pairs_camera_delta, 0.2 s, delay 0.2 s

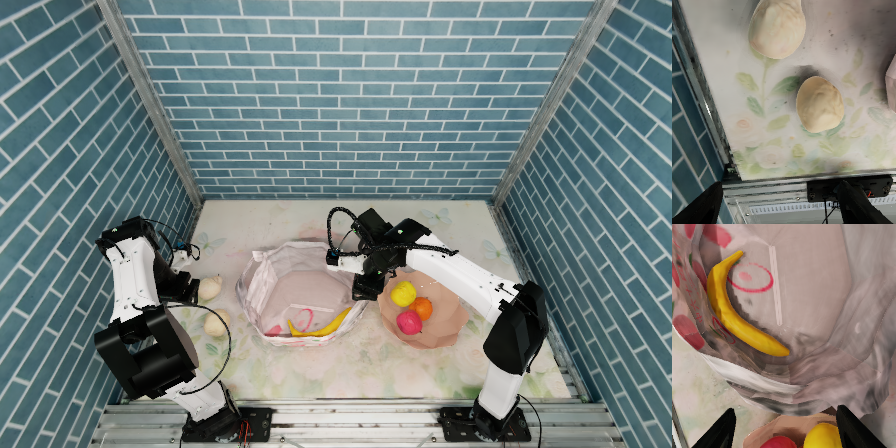R 57 156 814, -35 55 76, 21 -75 63, 71. L -391 189 781, 1 67 75, 99 8 -8, 86. Camera 886, 0 -65 -76

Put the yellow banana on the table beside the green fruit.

R: position x=-84 y=+75 z=+26 rotation rx=-9.4 ry=-12.2 rz=-29.7 grip=-19 | L: position x=+0 y=+0 z=+0 rotation rx=+0.0 ry=-0.1 rz=+0.1 grip=-1
